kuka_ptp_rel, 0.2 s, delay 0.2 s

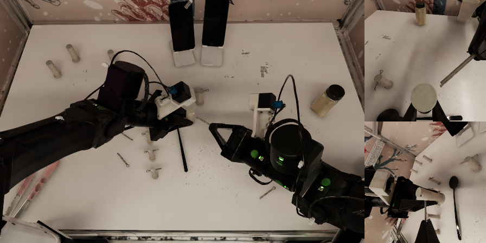R joints 46 66 25 23 0 57, 249 -37 182, 64 69 -32, 21 -56 -80, 3. L joints -27 93 49 1 43 33, 298 24 132, 16 -84 -52, -98 -19 0, 19. Camera 9 30 700, 44 1 -90, 1 -100 -1

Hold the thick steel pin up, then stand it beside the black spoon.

R: PTP_REL {A1 0.15, A2 0.12, A3 0.16, A4 -0.08, A5 0.14, A6 0.04}
R: GRIP(0.0)
L: PTP_REL {A1 0.00, A2 0.00, A3 0.01, A4 -0.07, A5 0.09, A6 0.05}
L: GRIP(0.0)
